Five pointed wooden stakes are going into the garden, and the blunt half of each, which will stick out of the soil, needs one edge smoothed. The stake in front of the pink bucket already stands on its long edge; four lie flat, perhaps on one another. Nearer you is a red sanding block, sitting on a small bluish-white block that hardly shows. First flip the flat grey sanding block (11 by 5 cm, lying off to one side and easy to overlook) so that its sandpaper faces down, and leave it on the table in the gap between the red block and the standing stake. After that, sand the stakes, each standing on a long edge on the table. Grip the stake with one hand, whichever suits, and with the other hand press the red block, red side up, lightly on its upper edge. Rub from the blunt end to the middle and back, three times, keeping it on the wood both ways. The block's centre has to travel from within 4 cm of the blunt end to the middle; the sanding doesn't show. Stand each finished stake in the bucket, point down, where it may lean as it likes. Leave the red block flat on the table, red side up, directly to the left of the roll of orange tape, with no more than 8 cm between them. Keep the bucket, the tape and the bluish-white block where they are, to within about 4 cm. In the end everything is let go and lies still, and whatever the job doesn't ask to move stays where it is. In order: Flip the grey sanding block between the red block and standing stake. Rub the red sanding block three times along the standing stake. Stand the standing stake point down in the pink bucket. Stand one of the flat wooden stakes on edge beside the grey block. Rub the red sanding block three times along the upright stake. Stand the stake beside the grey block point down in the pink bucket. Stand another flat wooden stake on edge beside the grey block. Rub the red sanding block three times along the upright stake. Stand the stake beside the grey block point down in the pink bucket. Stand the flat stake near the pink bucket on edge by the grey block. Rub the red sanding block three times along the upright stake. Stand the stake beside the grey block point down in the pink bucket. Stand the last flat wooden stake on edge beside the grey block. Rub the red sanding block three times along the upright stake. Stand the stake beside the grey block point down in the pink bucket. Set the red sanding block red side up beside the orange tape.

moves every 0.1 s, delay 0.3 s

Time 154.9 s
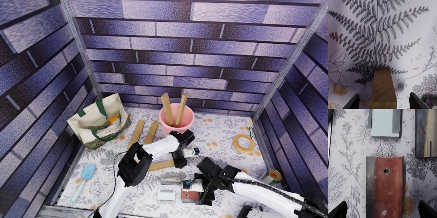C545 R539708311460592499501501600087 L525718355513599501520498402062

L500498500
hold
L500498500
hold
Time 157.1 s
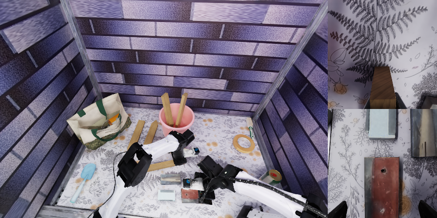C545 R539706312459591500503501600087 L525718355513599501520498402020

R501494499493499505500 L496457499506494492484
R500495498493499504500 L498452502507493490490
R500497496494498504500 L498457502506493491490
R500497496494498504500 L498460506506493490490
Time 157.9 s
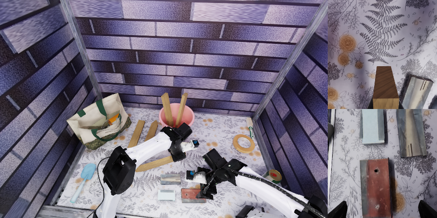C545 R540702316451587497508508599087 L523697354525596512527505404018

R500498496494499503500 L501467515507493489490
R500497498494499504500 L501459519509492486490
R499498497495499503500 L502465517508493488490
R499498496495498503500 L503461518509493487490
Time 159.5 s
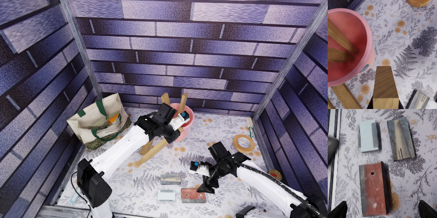C545 R542696321442582494514517598087 L519658366550575542553512416018

R499496497495499504500 L502443522514493484490
R499495499494499505500 L500437525515491482490
R499497497495499504500 L500446522514493485490
R499498497494499504500 L499443522514492485490
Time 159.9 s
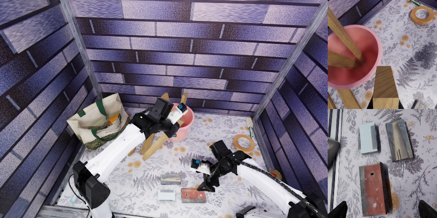C545 R542695322440580493515519597087 L518648370555567550559511420018

R499498496494499505500 L498440522515492484490
R499497498494500505500 L497434525516490483490
R498497497495499504500 L498446522514492486490
R498497497495499504500 L498446522514492485490
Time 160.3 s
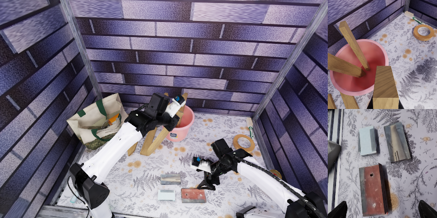C545 R542694323438578493516522596087 L518638374559558557564509424018

R499497498495499505500 L498447524514491485490
R500497498494500505500 L496441527515490483490
R499498497494499505500 L498450524514491486490
R498497496494499505500 L499453526514491486490
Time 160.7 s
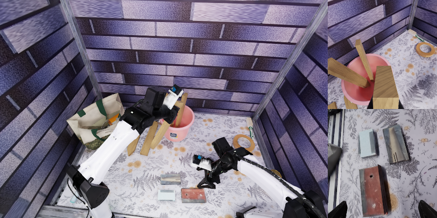C545 R543693324436577492517524596087 L517625377561546565570508429018

R498497497494499505500 L500456529513491487490
R499497498494500505500 L500449531514491485490
R498498497495499505500 L500457527513492487490
R498498497494499505500 L503457527515492486490
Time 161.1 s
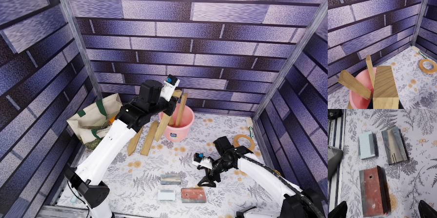C545 R543692325434575492518526595087 L516613380561533572575506434018

R499497498494500506500 L508456530518493486490
R499496498494500505500 L509457530518493487490
R499495498494500506500 L518461533521495487490
R498495499493500507500 L525467534523495487490
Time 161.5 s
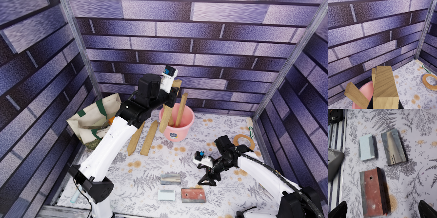C545 R543692326432573491519529594087 L516603385559521578579504439018

R499495500492501507500 L532477536524497489490
R499495500492501507500 L538486535523498491490
R499495498493500507500 L529487526519498493490
R499495498494500507500 L524489522516498494490
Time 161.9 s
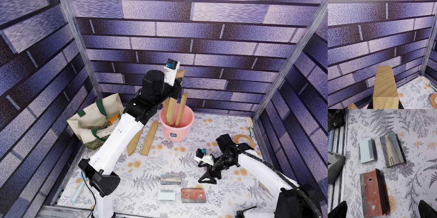C545 R544690328429570491520532593087 L521596394557505582582504443018

R499495498493501507500 L520486518515498494490
R498494499492501508500 L515482514514499494490
R498493501492501508500 L512487511511499495490
R499494501492501508500 L508489507509499496490
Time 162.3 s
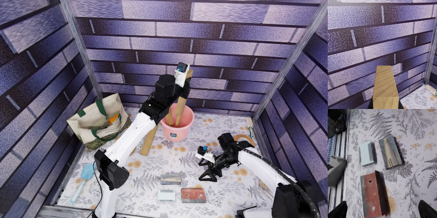C545 R545689330427567491521536591087 L531601402557497582582508443018

R499493500492502508500 L505488505508499496490
R499493500492502509500 L505487504508499495490
R499493500492502509500 L505488505507499496490
R499494501492502509500 L505489505507499496490
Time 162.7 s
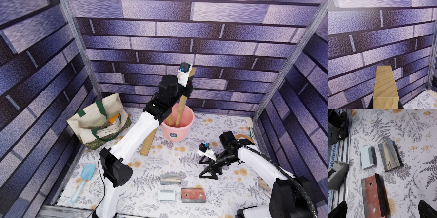C545 R545688332423563490522540589087 L534601404557493582582510443018

R499494501492502509500 L505490505507499496490
R498494501492501509500 L504493504506499496490
R498494501492502509500 L502494502506499496490
R498495501492502509500 L502502502505499497490
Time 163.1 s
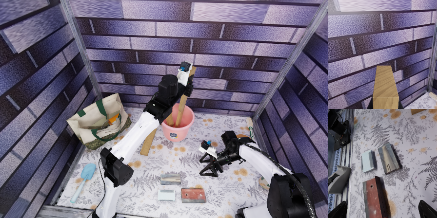C545 R546687334420559491523545586087 L534599404557490581582510444018

R499495501492502509500 L502513503503499498490
R499495502492502509500 L504528503501499501490
R499495502492502509500 L503530501
R499495499493501507500 L499514496
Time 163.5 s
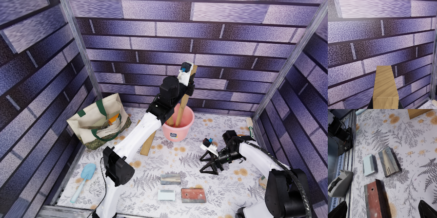C545 R547686336417554491523550584087 L536600406556484581583510445018

R498496499493501507500 L497505493504500498490
R498496499493502507500 L496500492505500497490
R499496499493502507500 L497505492504500498490
R499496500493502508500 L499513493502500499490
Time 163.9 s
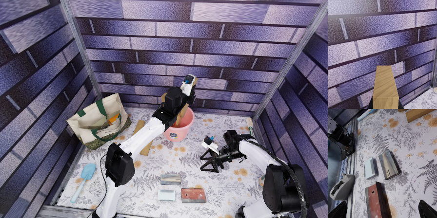C545 R547685338414551491523554581087 L540618410556491582582512445018

R499496501492502508500 L499516494502500500490
R499497500493502508500 L499513495
R499496500493502508500 L499518496502500500490
R499495501493502508500 L500522498
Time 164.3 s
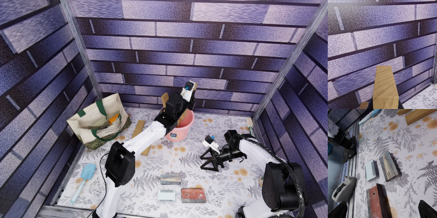C545 R547685339412548491523556579087 L541627410556491582582513445018

R499496500493502507500 L500520498
R499496501493503508500 L502527499500500501490
R500495501492503508500 L503533500
R499496501492502507500 L503531500
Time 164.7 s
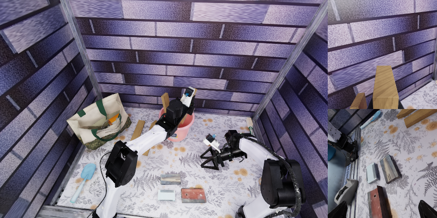C545 R548684341411544492522560577087 L541635410556491582582514445018

R499497501492502507500 L503536501498500503490
R499496500493502508500 L503533501498500504490
R500496500493503508500 L502527500499500503490
R500496501493503507500 L503525499498500503490
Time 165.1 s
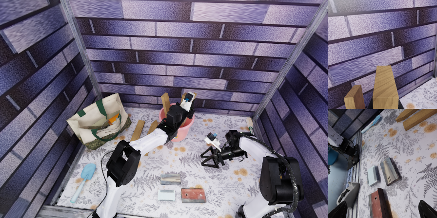C545 R548684343409541493522562575087 L542643409556491582582514445018

R499496501494502507500 L503523499498500503490
R499496501493502507500 L503522499498500504490
R499497500493502506500 L503521499498500504490
R499497499494502506500 L501519500498500503490
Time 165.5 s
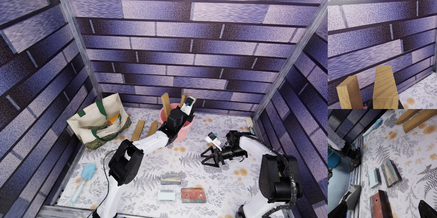C545 R549683344408538494521565573087 L543649410556492582582516445018

R499497498494501505500 L501519500498500503490
R499498499494502506500 L502519500497500504490
R500498500494502506500 L503519499497500504490
R500499500494502505500 L504519499497500504490
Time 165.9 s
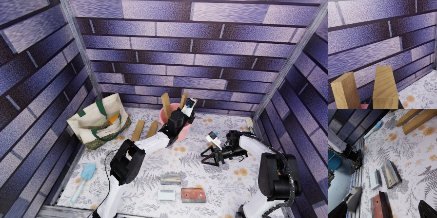C545 R549683344407536494521566572087 L544652409557493582582518445018

R500499499494502505500 L504518499497500503490
R499498499495501505500 L502517499497500503490
R499498498495501505500 L501514500497500503490
R499498498495501504500 L499511500498500502490
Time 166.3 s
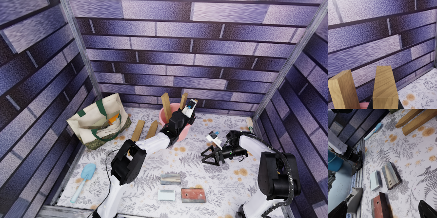C545 R549683345406534494521568571087 L545654409557494582581519445018

R499498497495501504500 L499511500498500502490
R499499498496501503500 L499511500497500502490
R499500498497500503500 L499511500497500502490
L499511500497500502490
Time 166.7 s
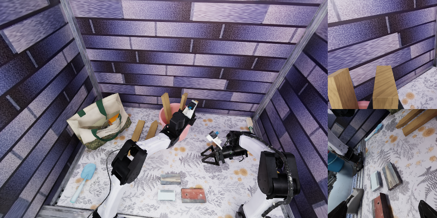C545 R549683345406533494520569570087 L545655409557494582581520445018

L499509500
L500507500
L500504501
L500503500
